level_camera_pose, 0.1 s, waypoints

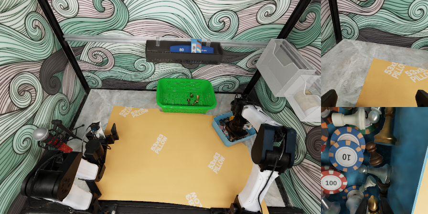R 404 764 409, 12 99 -7, 35 -11 -93, 16. L -283 694 427, -10 12 99, 99 -8 11, 94. Camera 814, 1 78 63, 100 -1 0
R601691352512599493535489407016 L429674357490512599599492511094

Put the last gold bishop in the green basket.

R602677355513599495535490407000 L429674357490511599599492511094
